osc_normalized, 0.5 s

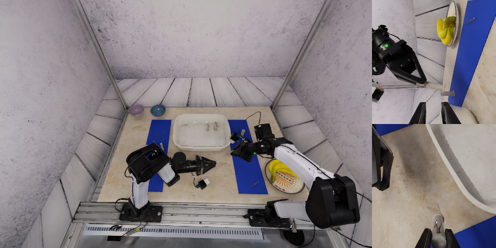R 272 -153 144, 25 66 -71, 92 -39 -4, 13. L 213 -46 122, 15 -99 -5, -3 4 -100, 16. Camera -157 50 862, 65 6 -76, 4 -100 -4

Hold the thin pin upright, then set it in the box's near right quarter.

[0.300, 0.258, 0.126, 0.020, -0.024, -0.350, 1.00, 0.001, 0.002, -0.003, -0.002, -0.002, -0.002, 0.67]
